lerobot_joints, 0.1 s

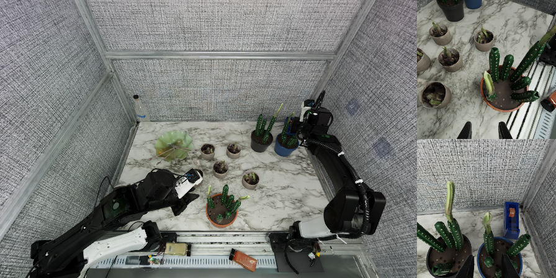R joints -6 84 75 -16 0 0, 461 -354 299, 89 -10 -44, -11 -99 1, 27. L joints -59 41 60 -59 1 1, 110 120 280, 38 -67 -64, -86 -50 1, 27. Camera -134 70 876, 64 0 -77, 0 -100 1
{"right_j1.pos": -5.6, "right_j2.pos": 84.5, "right_j3.pos": 74.8, "right_j4.pos": -16.3, "right_j5.pos": 0.3, "right_j6.pos": -0.3, "right_grip.pos": 29, "left_j1.pos": -59.0, "left_j2.pos": 40.6, "left_j3.pos": 60.0, "left_j4.pos": -58.7, "left_j5.pos": 0.7, "left_j6.pos": 0.8, "left_grip.pos": 29}

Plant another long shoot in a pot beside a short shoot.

{"right_j1.pos": -5.6, "right_j2.pos": 84.5, "right_j3.pos": 75.5, "right_j4.pos": -15.0, "right_j5.pos": -0.4, "right_j6.pos": 0.0, "right_grip.pos": 30, "left_j1.pos": -59.0, "left_j2.pos": 40.7, "left_j3.pos": 60.0, "left_j4.pos": -58.7, "left_j5.pos": 0.7, "left_j6.pos": 0.8, "left_grip.pos": 29}
